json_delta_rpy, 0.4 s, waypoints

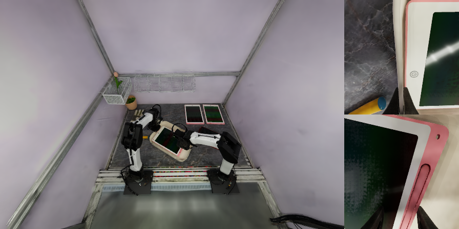R 216 -23 36, 15 9 -98, -32 -94 -13, 45. L 354 211 59, -1 -4 -100, -53 -85 4, 3. Camera -110 62 879, 63 -1 -78, -1 -100 0

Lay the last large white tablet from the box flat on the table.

{"right": {"position": {"x": 14.8, "y": 23.8, "z": 35.0}, "rotation": {"roll": -0.4, "pitch": -17.6, "yaw": -1.7}}, "left": {"position": {"x": -19.7, "y": -3.2, "z": -22.4}, "rotation": {"roll": 0.8, "pitch": 5.4, "yaw": -1.1}, "grip": 0.00}}
